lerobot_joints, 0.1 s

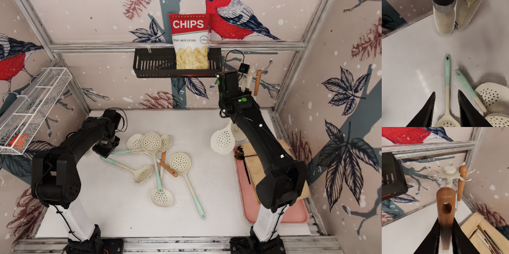R joints 20 103 110 -38 44 22, 496 -256 359, 80 -44 -40, -48 -88 1, 19. L joints -5 105 83 -61 -21 -69, 371 330 114, 15 36 -92, 91 -42 -2, 37. Camera -113 -56 874, 64 0 -77, -1 -100 0
{"right_j1.pos": 20.4, "right_j2.pos": 103.1, "right_j3.pos": 109.5, "right_j4.pos": -38.4, "right_j5.pos": 43.7, "right_j6.pos": 21.8, "right_grip.pos": 20, "left_j1.pos": -5.4, "left_j2.pos": 105.1, "left_j3.pos": 83.1, "left_j4.pos": -60.6, "left_j5.pos": -21.4, "left_j6.pos": -69.3, "left_grip.pos": 39}

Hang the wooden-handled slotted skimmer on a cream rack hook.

{"right_j1.pos": 20.4, "right_j2.pos": 103.1, "right_j3.pos": 109.5, "right_j4.pos": -38.4, "right_j5.pos": 43.7, "right_j6.pos": 21.8, "right_grip.pos": 0, "left_j1.pos": -5.6, "left_j2.pos": 105.2, "left_j3.pos": 82.3, "left_j4.pos": -59.8, "left_j5.pos": -21.2, "left_j6.pos": -69.4, "left_grip.pos": 38}
